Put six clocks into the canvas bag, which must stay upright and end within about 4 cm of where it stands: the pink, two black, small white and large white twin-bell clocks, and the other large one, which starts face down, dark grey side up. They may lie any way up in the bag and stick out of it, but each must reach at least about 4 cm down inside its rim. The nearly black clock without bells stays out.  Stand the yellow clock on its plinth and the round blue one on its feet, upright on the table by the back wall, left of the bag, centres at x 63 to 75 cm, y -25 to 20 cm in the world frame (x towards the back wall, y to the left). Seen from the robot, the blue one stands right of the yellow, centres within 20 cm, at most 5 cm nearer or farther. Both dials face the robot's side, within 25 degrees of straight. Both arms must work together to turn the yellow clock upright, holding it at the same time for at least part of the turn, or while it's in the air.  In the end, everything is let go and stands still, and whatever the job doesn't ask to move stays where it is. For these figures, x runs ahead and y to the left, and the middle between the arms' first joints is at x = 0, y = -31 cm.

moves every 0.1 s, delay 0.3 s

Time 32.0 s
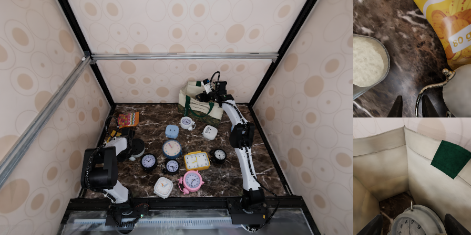C551 R543677453442546567577504563076 L417717345462592504567524570024

hold
L500501499499500500476
L500501499499500500476
L500500499499500500492
L500499501500500500493
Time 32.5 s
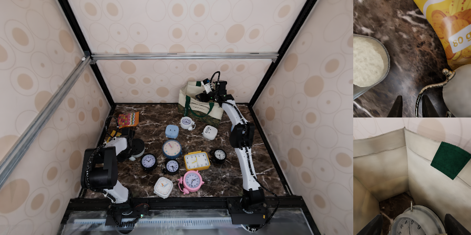C551 R543677453442546567577504563076 L417718345462592505567524570016

L500499501500500500493
L500500501500500500493
hold
hold
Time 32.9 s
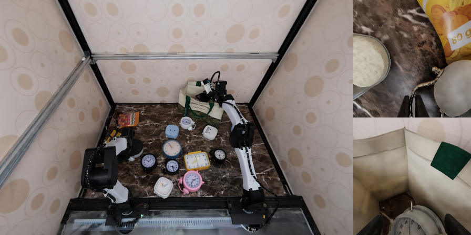C551 R543677453442546567577504563076 L417718345462592504567525570008

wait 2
R512484498500503503511 L498481500
R524467496500506506511 L496463499
R534446500500510514506 L508445512507500499493
R539418504502514522500 L522431527515501498493
R523400496502513527500 L544432545523501495493
R501394483500510530500 L562441554527502492493
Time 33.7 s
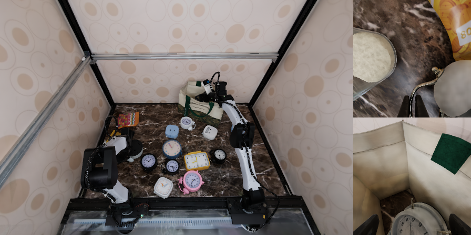C551 R544679452443548567578508562086 L416715343462593499567528569008

R471408462495503531500 L571452555527501487493
R445422446492496532500 L573456554526500483493
R434442435489491529500 L573458556525498479493
R433453431488489526500 L574458558524498476493
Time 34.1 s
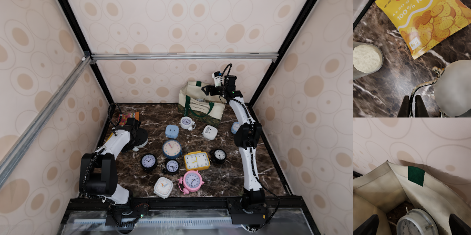C551 R553660453444538574583528549086 L428698355464592517571515569008

R443464428488488522500 L570459555522499474493
R451470426488488519500 L566457552521500473493
R458475425489488517500 L557457546519500475493
R462478425490488515500 L551456540518501476493
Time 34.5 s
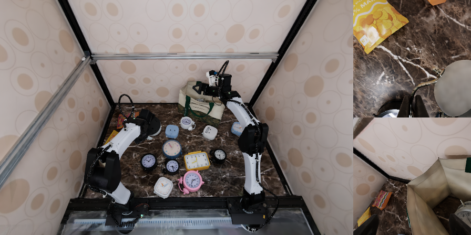C551 R532649433429533562568555548086 L449690369478592533573494568008

R468481429492488513500 L538463530515501481493
R474484435494489511500 L527468522513501486493
R477487451496492509500 L520472518512500489493
R477490463498493507500 L518473517512501491493
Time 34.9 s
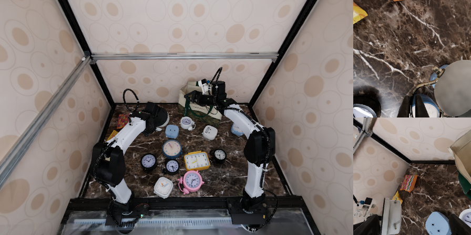C551 R517650409418534547554572543086 L462685379493591541570475567008

R484488478501496506500 L517473517512501492493
R493486487502498505500 L517473517512501492493
R501484493503500504500 L515474516511501493493
R504481495504500504500 L510478513509501494493
